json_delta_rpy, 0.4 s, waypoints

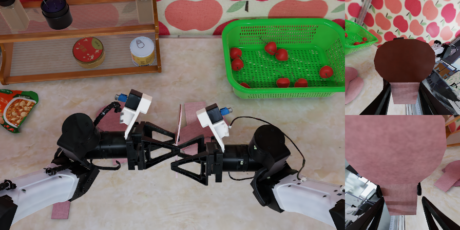R 246 -10 203, 1 100 -1, 70 -1 -72, 76. L 267 -1 232, 0 -100 4, -75 2 66, 52. Camera 0 1 848, 48 0 -88, -1 -100 0

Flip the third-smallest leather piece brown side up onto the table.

{"right": {"position": {"x": -0.5, "y": -11.4, "z": -0.8}, "rotation": {"roll": 0.0, "pitch": 0.7, "yaw": 0.4}}, "left": {"position": {"x": -2.1, "y": 10.3, "z": -5.3}, "rotation": {"roll": 0.7, "pitch": 1.4, "yaw": -0.1}, "grip": 0.46}}
